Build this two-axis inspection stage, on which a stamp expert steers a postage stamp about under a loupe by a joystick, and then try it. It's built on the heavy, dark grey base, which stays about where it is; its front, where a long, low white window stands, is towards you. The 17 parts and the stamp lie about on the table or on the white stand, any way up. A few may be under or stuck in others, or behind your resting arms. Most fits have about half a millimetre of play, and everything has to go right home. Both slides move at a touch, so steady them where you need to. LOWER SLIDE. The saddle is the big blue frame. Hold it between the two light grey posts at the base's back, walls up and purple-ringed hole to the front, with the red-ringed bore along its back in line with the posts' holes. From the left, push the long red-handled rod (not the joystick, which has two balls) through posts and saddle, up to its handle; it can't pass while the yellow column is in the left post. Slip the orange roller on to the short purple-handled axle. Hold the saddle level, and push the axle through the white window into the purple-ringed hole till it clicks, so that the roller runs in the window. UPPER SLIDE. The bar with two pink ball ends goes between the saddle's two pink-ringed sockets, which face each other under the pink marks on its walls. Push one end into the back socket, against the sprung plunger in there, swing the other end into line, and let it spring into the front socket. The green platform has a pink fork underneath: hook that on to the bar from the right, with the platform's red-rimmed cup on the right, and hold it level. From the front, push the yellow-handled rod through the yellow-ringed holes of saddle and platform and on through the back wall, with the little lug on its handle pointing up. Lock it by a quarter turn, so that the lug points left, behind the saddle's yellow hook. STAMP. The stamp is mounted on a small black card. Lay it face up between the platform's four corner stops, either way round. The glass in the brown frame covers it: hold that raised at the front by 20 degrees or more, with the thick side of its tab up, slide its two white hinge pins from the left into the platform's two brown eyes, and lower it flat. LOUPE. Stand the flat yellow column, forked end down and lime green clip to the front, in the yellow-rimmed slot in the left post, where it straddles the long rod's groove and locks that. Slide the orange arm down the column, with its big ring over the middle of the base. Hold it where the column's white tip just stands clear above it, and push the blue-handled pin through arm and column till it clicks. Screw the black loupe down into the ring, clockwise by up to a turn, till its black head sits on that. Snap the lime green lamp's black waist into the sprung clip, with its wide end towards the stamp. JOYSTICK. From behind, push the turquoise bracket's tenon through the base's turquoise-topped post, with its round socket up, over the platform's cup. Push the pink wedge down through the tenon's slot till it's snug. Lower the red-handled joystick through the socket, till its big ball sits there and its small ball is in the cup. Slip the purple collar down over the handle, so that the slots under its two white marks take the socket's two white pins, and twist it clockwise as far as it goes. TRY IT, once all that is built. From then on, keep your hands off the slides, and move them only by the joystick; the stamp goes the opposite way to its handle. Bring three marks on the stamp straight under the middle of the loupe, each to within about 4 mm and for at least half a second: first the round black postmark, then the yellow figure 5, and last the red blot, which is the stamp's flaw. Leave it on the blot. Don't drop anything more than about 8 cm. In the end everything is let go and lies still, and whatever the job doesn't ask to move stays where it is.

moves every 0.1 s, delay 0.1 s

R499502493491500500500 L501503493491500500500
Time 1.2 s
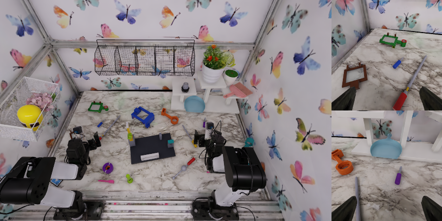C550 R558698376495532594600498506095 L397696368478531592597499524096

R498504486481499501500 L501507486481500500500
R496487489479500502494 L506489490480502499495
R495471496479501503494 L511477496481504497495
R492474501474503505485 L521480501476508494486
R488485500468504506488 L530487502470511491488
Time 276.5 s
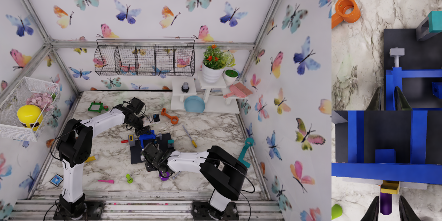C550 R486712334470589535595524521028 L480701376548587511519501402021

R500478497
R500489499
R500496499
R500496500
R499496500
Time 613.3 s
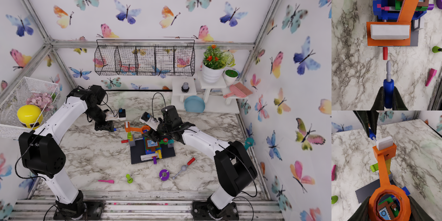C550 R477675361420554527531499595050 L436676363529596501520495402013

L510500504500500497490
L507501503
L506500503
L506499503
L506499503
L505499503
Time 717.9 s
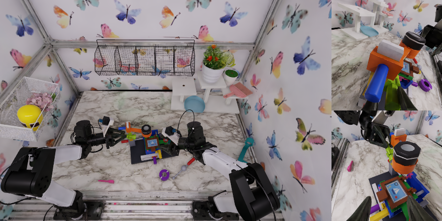C550 R496678347409533524525500597052 L451683360591522535541469414029

L500502497
L500502497
L501502497
L501502497
L501502497
L500502497
L500501497
L500501497
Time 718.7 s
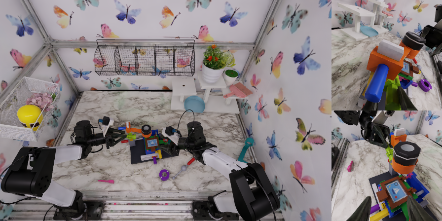C550 R496678347409533524525500597052 L451683360591521535541468414029

L501501498
L501501498
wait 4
R503510504484509497500 L492501491498503500500
R506520509469517494500 L485502482497506500500
R507524513459524492491 L477502484501504504500
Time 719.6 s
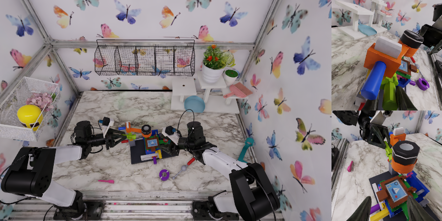C550 R496678348410535525528505596052 L450684359592522533539466414029

R506525513455526491491 L474498490506501507500
R507525510455527490490 L475492498514502512500
R508524508456528490494 L476488505520503515500
R510523505458530490491 L475492510524504518500
R512523502459530489494 L473500511526504519500
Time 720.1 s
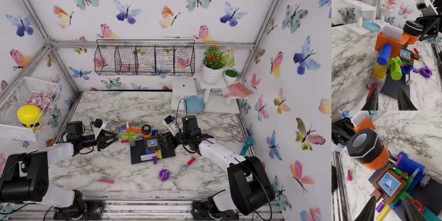C550 R497683355421555528555542572037 L440684358589528535541478412029

R514522500460532488491 L478511510518502515500
R516521499461533487494 L482519510510500510500
R518520496463534486491 L490517507504499506500
R520519493464535485493 L493508506503499504500
R522517491466536484490 L496500504504499504500
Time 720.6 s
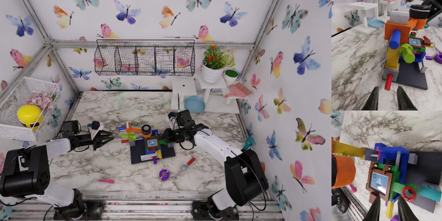C550 R499686357436572526577556531025 L433688361587533538541496409029

R524515489468537483493 L496499504503499503500
R527513487470538481491 L496499504503499503500
R529511486472539480494 L496499504502499503500
R528507487476538480494 L497499503502499502500
R527503489480537480500 L498498503
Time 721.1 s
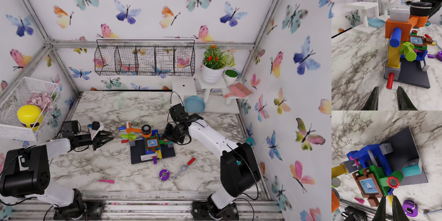C550 R505687357461590520586543472007 L433689361586534539541499409029

R517509492486525486495 L499498502
R508515495492513491500 L499498502
R506517494495506494500 L499497502
R505514494496503495500 L500498501
R506511494497502495500
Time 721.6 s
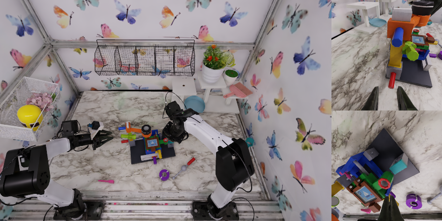C550 R507687357473595516580531449000 L432688362585534540542500409029

R506511494497501495500
R506511494497501495500
R506510494497501495500
R506509494498501496500
R505507495498500497500
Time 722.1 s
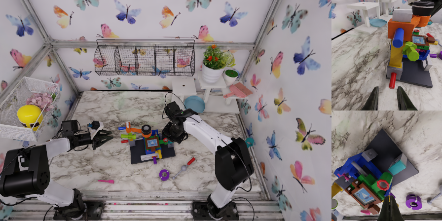C550 R507689357475596516580529448000 L432688362585534540542501409029

R504504496
R502501499
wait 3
R499502502
R498504504502500501500
R497505506503500502500
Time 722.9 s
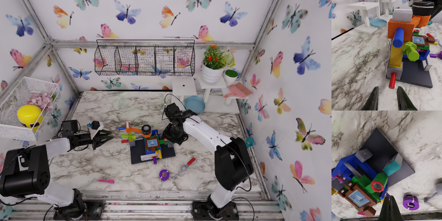C550 R508690356477596514581527447000 L432688362585534540542501409029

R495506508504500502500
R495503509504500502500
R495503509504500502500
R496505506503500502500
R497508504
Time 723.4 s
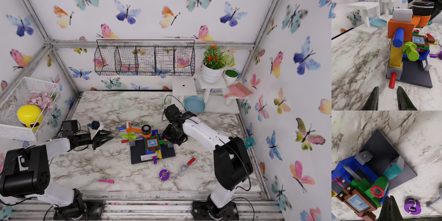C550 R508692357477596516580528447000 L432688362585534540542500409029

R497508504
R498506504501500501500
R499506503
R500506501500500500500
R501507499499500500500
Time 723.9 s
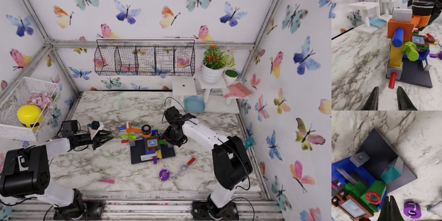C550 R508696356477596515580528447000 L432688362585534540542500409029

R500506499
R500505500
R499503502
R498500504
R495499506
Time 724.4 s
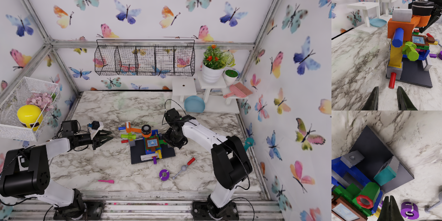C550 R509698355478597513581526447000 L432688362585534540542500409029

R493499507
R490498508
R491496508
R488492510503500502500
R488491512503500502500
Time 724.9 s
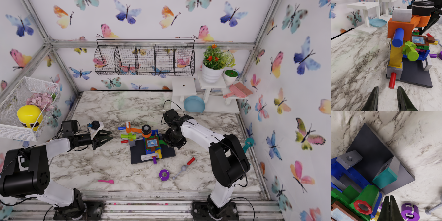C550 R508700355479597512581524447000 L432688362585534540542500409029

R487491513503500502500
R488493512503501502500
R489493510502501502500
R488493510502501502500
R486492511503500503500
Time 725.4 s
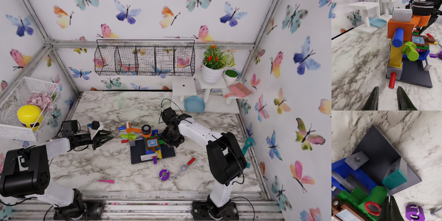C550 R506699357479597513581525447000 L432688362585534540542500409029

R484492512503500503500
R484491512504500504500
R483490513504500504500
R482490513504500505500
R481490514504500505500
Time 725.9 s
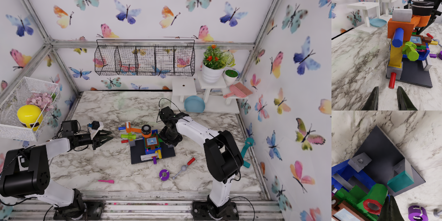C550 R504700358480597512581523446000 L432688362585534540542500409029

R483491512504499505500
R485491510503499505500
R488491509503499505500
R488491508503500505500
R489491508503500504500
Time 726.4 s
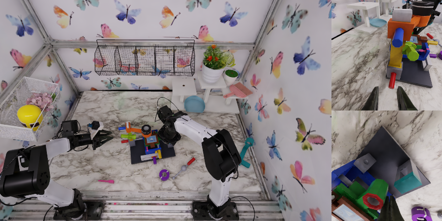C550 R502700360480597513581524447000 L432688362585534540542500409029

R489491508503500504500
R490492507503499504500
R493495504502499503500
R497499502
hold
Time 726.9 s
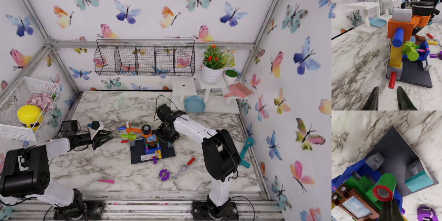C550 R499697362476596515580529448000 L432688362585534540542500409029

hold
R502500500
R502501500
R502501500
R502501500
R502501500
R502501499
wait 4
R505496501507488499500
R508492502513476499500
R513491504519466497500
R518487509523461497500
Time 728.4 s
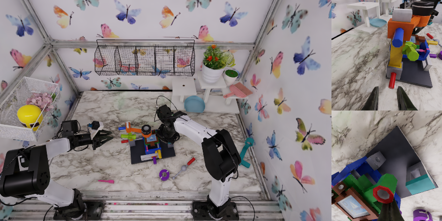C550 R500699361475596516586529459000 L432688362585534540542500409029

R516485514524460497500
R513486517524459497500
R508491518522462497500
R506494518520464497500
R502496514514474499500
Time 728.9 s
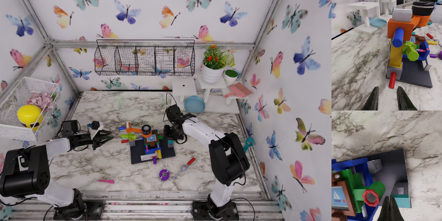C550 R507698366472593524596528505000 L432688362585534540542500409029

R498499511509483500500
R496500505505490501500
R496501503503493502500
R493500501502495502500
R489500499501496503500
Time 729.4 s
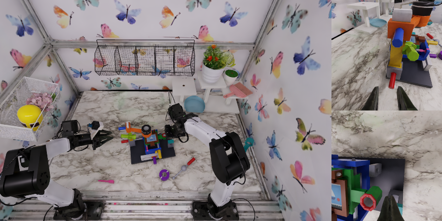C550 R508698369469591527594525522000 L432688362585534540542500409029

R486499498501496503500
R484498498501497503500
R481497497501496504500
R480495498502497504500
R481494500502498505500
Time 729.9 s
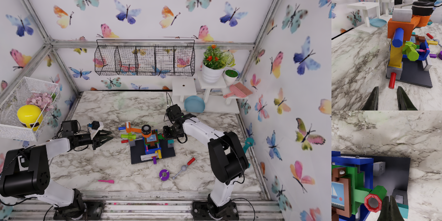C550 R505699367468592525593525525000 L432688362585534540542500409029

R480493500502498505500
R478493500502498505500
R476493499502498506500
R480493500502498506500
R484493501502498505500
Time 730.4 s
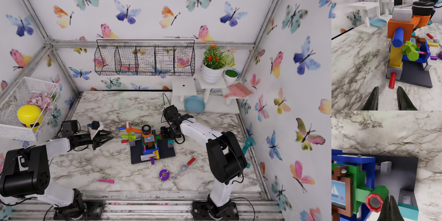C550 R502699366468591524593526525000 L432688362585534540542500409029

R487493502502498505500
R487493502502498505500
R487493502502498505500
R487493502502498505500
R488493503502498504500
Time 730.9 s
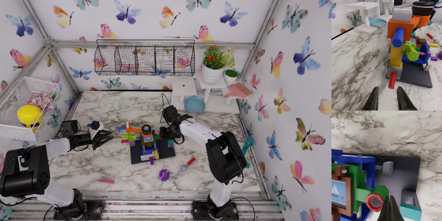C550 R501699366467591525593527525000 L432688362585534540542500409029

R490494502502499504500
R494496502502499503500
R498498501
hold
hold
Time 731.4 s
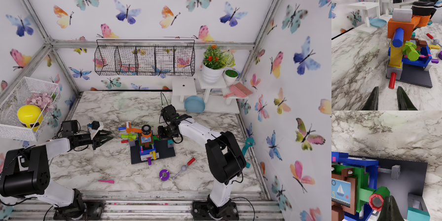C550 R498697367463589526591530528000 L432688362585534540542500409029

R502501499
R502501499
R502501499
R502501499
R502501499
R502501499
R502501499
R502501499
R502500499
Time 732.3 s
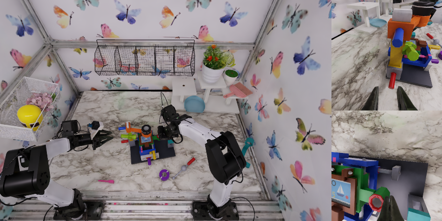C550 R497697367463589526591530528000 L432688362585534540542500409029

R502500498
R502500499
R502500499
R502500499
R502500499
R509495495497500498500
R515491491495499496500
R519483495498496494514
R519474503502493494505
R536478518508491489505
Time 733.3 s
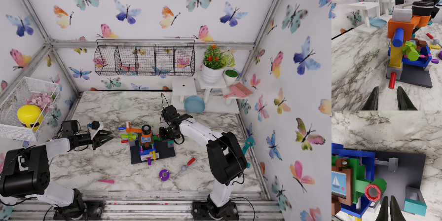C550 R500696364465591521592528528005 L432688362585534540542500409029

R554487527511489484500
R574500526510488478508
R584506522507487475506
R587507513504485474508
R587509505501484474506
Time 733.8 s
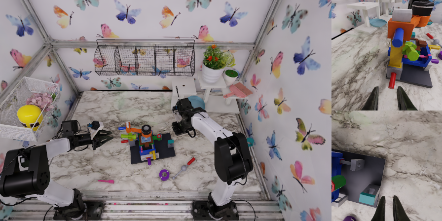C550 R522694373479594527592509538011 L432688362585534540542500409029

R587509496497483474509
R587510489494482475506
R586509482490481476509
R586508476488480477506
R583507468485479479509
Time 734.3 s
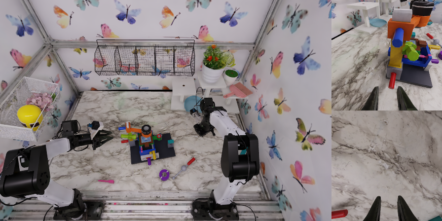C550 R553697373499597523586489550023 L432688362585534540542500409029

R580507462483479481506
R577506455480478483509
R574504450478478485507
R569503443475477488510
R565502438474477491507
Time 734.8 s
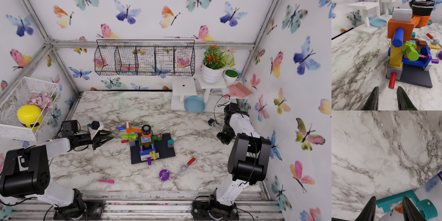C550 R587700360517598507571483569039 L432688362585534540542500409029

R558502438475479495509
R553501439477481497506
R535509453483489500500
R520517466489496501500
R507515480493498501500
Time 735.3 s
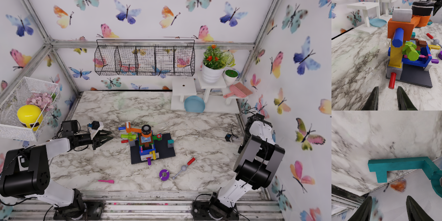C550 R609702340523597489560495580049 L432688362585534540542500409029

R502510489495498501500
R502504494496498501500
R502503493496498501500
R501503492495499501500
R501503492495499501500
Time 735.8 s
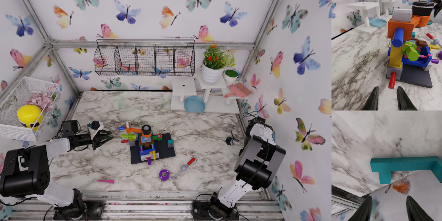C550 R609704338522597488559497581049 L432688362585534540542500409029

R501503492495500501500
R500503493496500501500
R499503494496500501500
R499502497
R499501498
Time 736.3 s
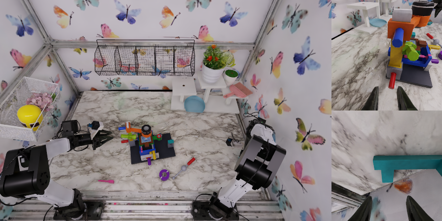C550 R610705337522596485558499581049 L432688362585534540542500409029

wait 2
R501499502
R501499502
R501499502
R501499502
R501499502
R501499502
hold
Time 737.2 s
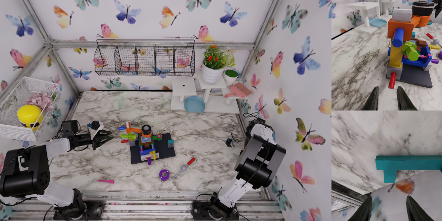C550 R610705336522596483558501581049 L432688362585534540542500409029

hold
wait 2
R506510506504499498500
R511520512507498497500
R507527504504498499500
R500530494500499503500
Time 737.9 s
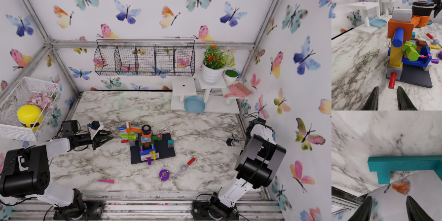C550 R612707338524596487557497582049 L432688362585534540542500409029

R497521492498499503500
R501517498501499501500
R504515503503499499500
R505516503504500499500
R504514502503500500500
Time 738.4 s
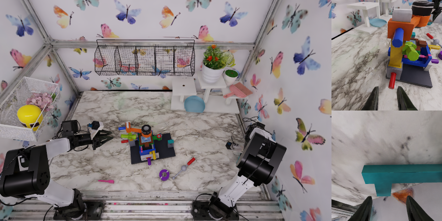C550 R613714337524596487557497582049 L432688362585534540542500409029

R501512499
R498511496500500502500
R495512493498499503500
R494513492498499504500
R493514490497500504500
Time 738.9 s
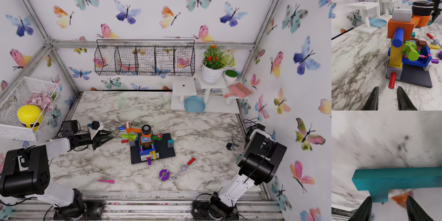C550 R614716337525596488557496582049 L432688362585534540542500409029

R493513490497500504500
R493513490497500504500
R493513491497500504500
R493513490497500504500
R493513490497500504500
R493513490497500504500
R493513490497500504500
R493513490497500504500
R493513490498500504500
R493513490498500504500
R493513490497501504500
R493513490497501504500
R493513490498501504500
R493513490498501504500
R493513490498501504500
R493513490498501503500
R493513490497501504500
R493513490498501504500
R493513490498501504500
R493513490497501504500
R493513490497501504500
R486502486495501506500
R479492482492501508500
R481484489495500505500
R489475502500501502500
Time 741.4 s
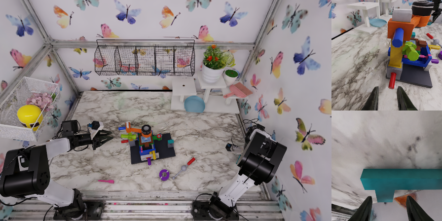C550 R612716335522596484556501583049 L432688362585534540542500409029

R495477508504501499500
R497482508505501498500
R495490501503501500500
R494494500
R494494500
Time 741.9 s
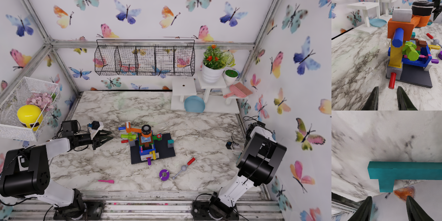C550 R612711336522596484556501583049 L432688362585534540542500409029

R495494501
R496495501
R497497501
R498499500
R498501499
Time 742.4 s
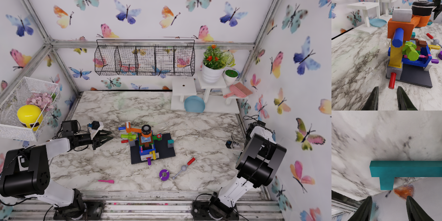C550 R611709337522597486557500582049 L432688362585534540542500409029

R498502499
R499502499
R499501499
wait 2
R496489498498500500500
R492477497497500501500
R495480498498500500500
R502487501500501498500
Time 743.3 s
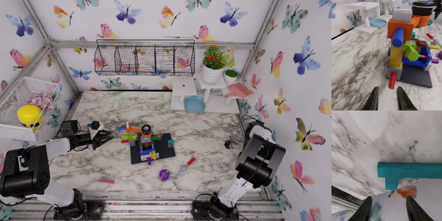C550 R608707336520597484556502583049 L432688362585534540542500409029

R506498500
R506502501501501498500
R506502501
R506502501
R505502501
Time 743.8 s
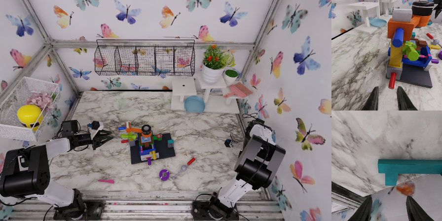C550 R608706336521597485556501583050 L432688362585534540542500409029

R505501501
R505501501
R504501500
R503501500
R503501499
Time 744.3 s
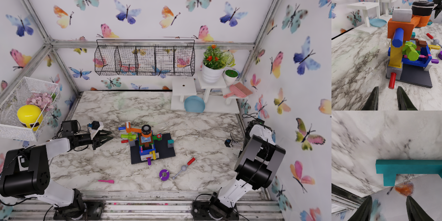C550 R609706337521597486556500583050 L432688362585534540542500409029

R502501499
R502501498
hold
hold
hold
